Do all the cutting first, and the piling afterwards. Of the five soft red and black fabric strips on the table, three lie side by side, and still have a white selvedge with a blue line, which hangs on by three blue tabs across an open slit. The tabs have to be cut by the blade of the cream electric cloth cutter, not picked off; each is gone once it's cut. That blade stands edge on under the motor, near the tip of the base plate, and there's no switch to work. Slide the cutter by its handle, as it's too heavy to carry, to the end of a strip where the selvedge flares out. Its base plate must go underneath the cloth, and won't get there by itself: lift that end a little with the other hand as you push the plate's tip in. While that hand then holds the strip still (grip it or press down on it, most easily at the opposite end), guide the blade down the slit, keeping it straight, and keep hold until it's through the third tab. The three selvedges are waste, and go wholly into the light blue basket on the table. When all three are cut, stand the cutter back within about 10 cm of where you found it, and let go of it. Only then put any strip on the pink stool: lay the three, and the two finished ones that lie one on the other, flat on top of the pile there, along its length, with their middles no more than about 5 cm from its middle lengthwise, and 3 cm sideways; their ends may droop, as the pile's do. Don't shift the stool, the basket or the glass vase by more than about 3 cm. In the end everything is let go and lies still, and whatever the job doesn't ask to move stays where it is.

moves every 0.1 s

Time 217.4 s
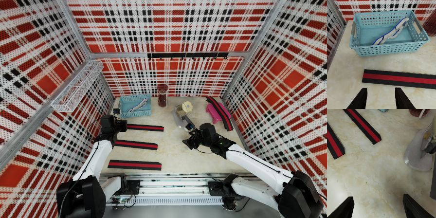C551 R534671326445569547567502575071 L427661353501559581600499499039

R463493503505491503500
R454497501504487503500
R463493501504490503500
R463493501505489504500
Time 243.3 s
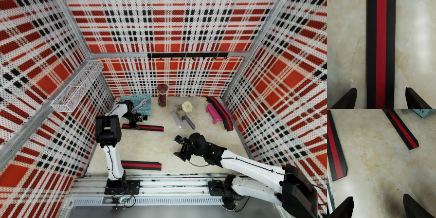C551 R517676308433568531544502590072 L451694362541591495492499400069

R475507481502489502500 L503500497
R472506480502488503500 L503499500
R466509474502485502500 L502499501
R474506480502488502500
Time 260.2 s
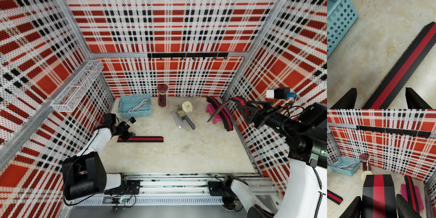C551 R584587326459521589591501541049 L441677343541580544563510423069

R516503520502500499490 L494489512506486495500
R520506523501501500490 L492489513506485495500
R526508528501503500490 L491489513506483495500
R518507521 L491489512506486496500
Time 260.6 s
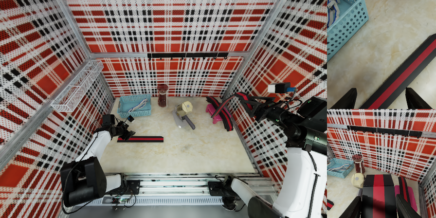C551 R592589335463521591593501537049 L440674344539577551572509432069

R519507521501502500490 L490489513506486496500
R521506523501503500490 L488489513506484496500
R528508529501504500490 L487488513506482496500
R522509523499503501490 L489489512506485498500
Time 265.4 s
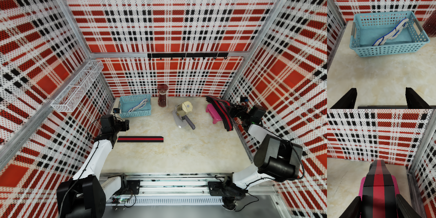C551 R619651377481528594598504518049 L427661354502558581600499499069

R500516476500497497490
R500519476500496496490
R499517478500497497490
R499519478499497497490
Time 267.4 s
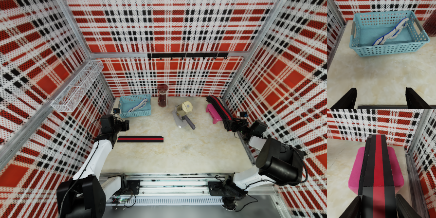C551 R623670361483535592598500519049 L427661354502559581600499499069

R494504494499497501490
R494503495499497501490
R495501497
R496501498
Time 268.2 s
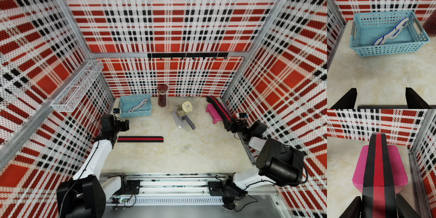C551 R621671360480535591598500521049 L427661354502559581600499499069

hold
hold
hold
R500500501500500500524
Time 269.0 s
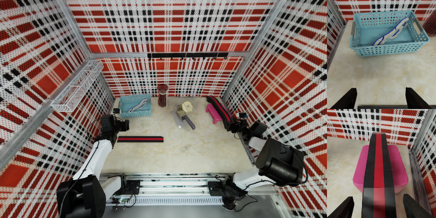C551 R621671360480535591598501522072 L427661354502559581600499499069

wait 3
R504493487
R507487474
R507485471
R503485466
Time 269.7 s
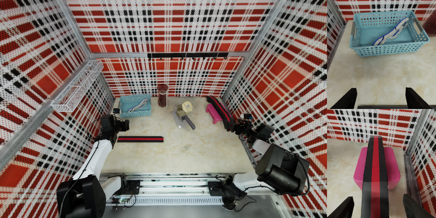C551 R624665354482533593598498520072 L427661354502559581600499499069

R496490463497497501500
R494495465495497502500
R480496472494495502500
R465500479493492502500
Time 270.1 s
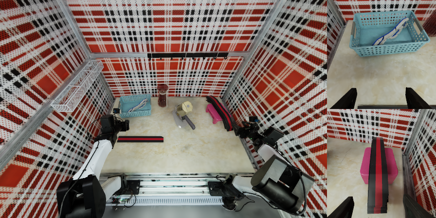C551 R623659345482535592598496521072 L427661354502559581600499499069

R455502481492491502500
R464505486493493502500
R465507488492494501500
R465509489491495501500
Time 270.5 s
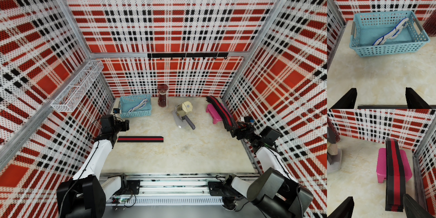C551 R611656342474538589595496530072 L427661354502559581600499499069

R457507489490494500500
R467506490492496500500
R469507490491497500500
R468508490490497500500
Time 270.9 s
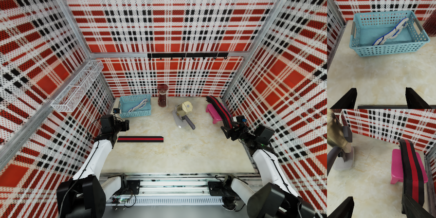C551 R598654339467542585592495538072 L427661354502559581600499499069

R460506490489496499500
R471505492491498500500
R474503492491499499500
R473501493491499499500
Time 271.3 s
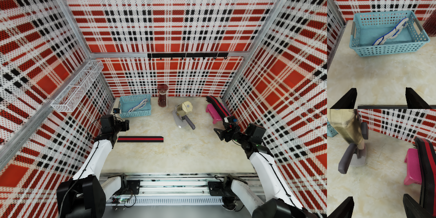C551 R586655337462548579589496546072 L427661354502559581600499499069

R464496493492498498500
R473493496494499499500
R476492497495500498500
R474493497494500498500
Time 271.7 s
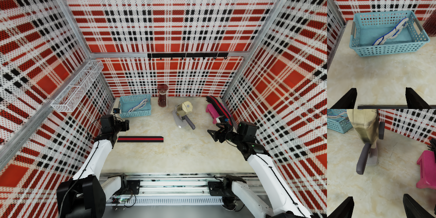C551 R574654334457553573585497552072 L427661354502559581600499499069

R465491495493499497500
R474491497495500498500
R477492499495501498500
R475495499495500498500
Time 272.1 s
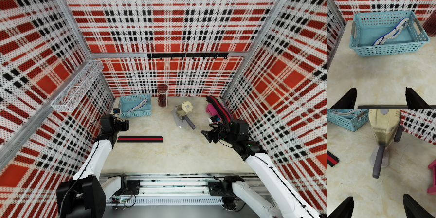C551 R562652332453557568581497558072 L427661354502559581600499499069

R465495498494498497500
R473496500495499498500
R475499502496499498500
R472502502496497498500
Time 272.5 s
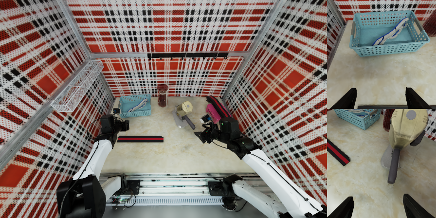C551 R551652330449561561576498565072 L427661354502559581600499499069

R463503502496494498500
R470501503498495498500
R471503506499494499500
R469505508500492500500
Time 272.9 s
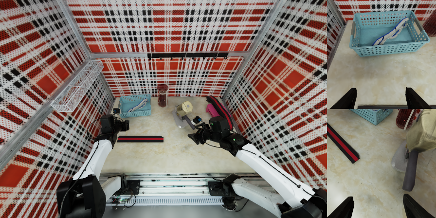C551 R541656329446566552569500572072 L427661354502559581600499499069

R460508509500489500500
R468503509502491501500
R467503509503489502500
R465505510504486503500
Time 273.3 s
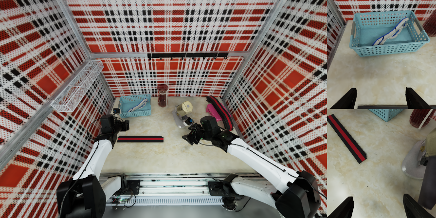C551 R532661329442569544561502579072 L427661354502559581600499499069

R460510510504483502500
R459517510504481502500
R459517510505480503500
R461514510505480504500
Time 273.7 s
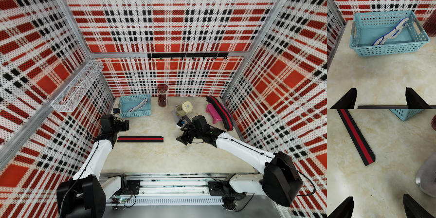C551 R522670331436570531547503588072 L427661354502559581600499499069

R459515510505479504500
R458516510505478505500
R460516509505479505500
R461520507504479504500
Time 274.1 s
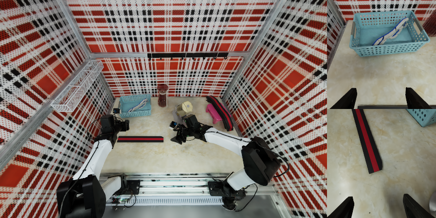C551 R512678333430569519529503596072 L427661354502559581600499499069

R460521505504479504500
R461520505504479504500
R466519503503483503500
R472516501503488503500
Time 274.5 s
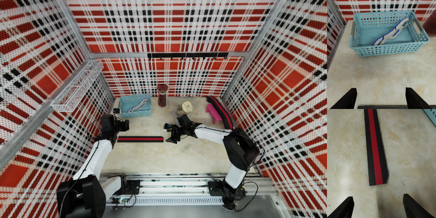C551 R502686335427568507512502599072 L427661354502559581600499499069

R476514500502491503500
R479512500502493502500
R482511502501495502500
R484509502501496502500
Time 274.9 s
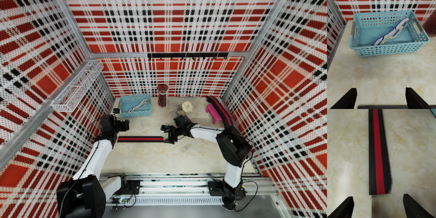C551 R497689335426567504507501600072 L427661354502559581600499499069

R486508502501496502500
R486509501500496501500
R486509501500496501500
R487510500500496501500
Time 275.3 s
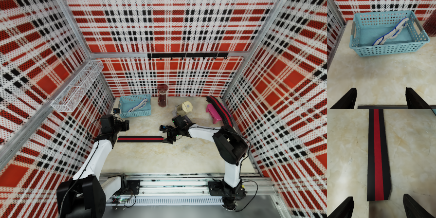C551 R495691336426567503505501600072 L427661354502559581600499499069

R489509499500497501500
R492507499
R493505500
R494504500
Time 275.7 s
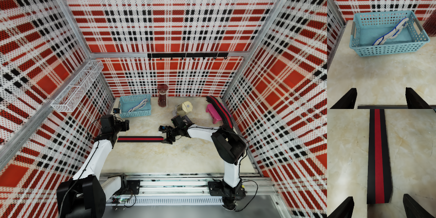C551 R494692336426567502504500600072 L427661354502559581600499499069

R494505500
R494505500
R495504500
R496502499
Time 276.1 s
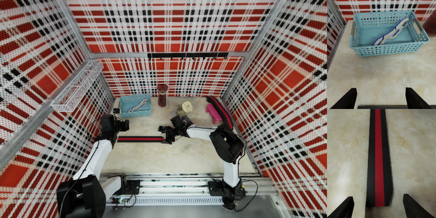C551 R493693336425567501503501600072 L427661354502559581600499499069

R498500500
hold
hold
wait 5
R493504500
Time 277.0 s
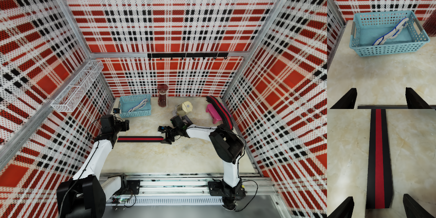C551 R492693336425566501502501600072 L427661354502559581600499499069

R486508501
R480510501
R481510501
R485507503
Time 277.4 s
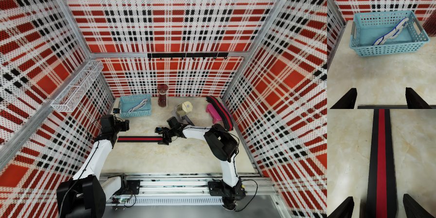C551 R486696335425566499499501600072 L427661354502559581600499499069

R491507505500504499500
R494507505500504499500
R496509504500504499500
R496510504500503499500
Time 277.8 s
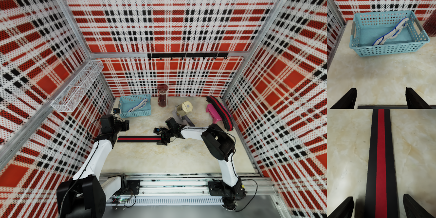C551 R484698335425566499499501600072 L427661354502559581600499499069

R496509504500503499500
R496509504500503499500
R498505504500503499500
R499504503500503499500
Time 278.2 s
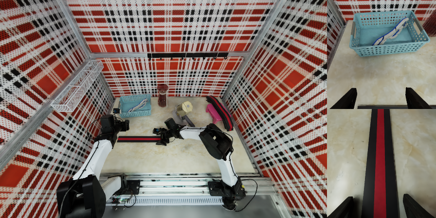C551 R483700336424565499499500600072 L427661354502559581600499499069

R501504502499503498500
R501504502499503498500
R501504502499503498500
R501504502499503498500
R501504501499503498500
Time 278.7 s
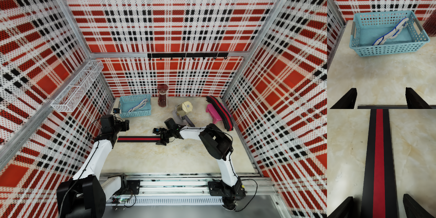C551 R483700336424565500500500600072 L427661354502559581600499499069

R502504501
R502504500
R502504500
R502504499
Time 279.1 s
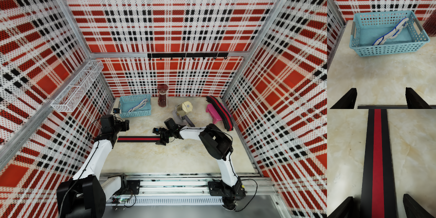C551 R482700336424566501502500600072 L427661354502559581600499499069

R503504499
R503504499
R502504499
R502504499
R502504499
R502503499
R502503499
R502503499
R502503499
R502503498
R502503498
R502503498
R502503498
R502503498
R502503499500500499464
R502503499500500499464
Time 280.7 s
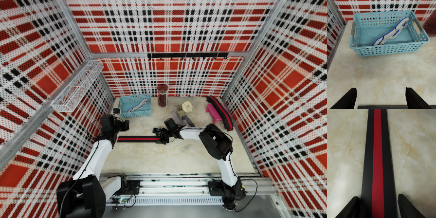C551 R482700336424565501502500600053 L427661354502559581600499499069

R502503498500500499481
R502503498499500500488
R502503498500500500488
R502503498500500500488
R502503499
R502503498
R502503498
R502503498
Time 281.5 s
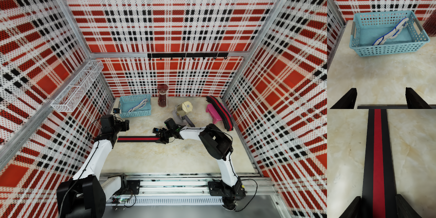C551 R482700336424565501502500600049 L427661354502559581600499499069

R502488498
R502474498
R502451499500500502490
R501428499500500505490
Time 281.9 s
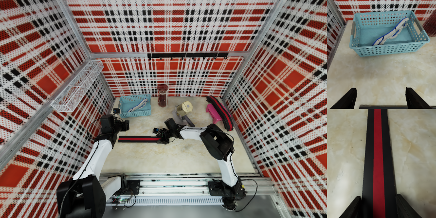C551 R484699335427568500503504600049 L427661354502559581600499499069

R504409502502501511490
R497413507505500514490
R493427508507499514490
R499426508506500515490
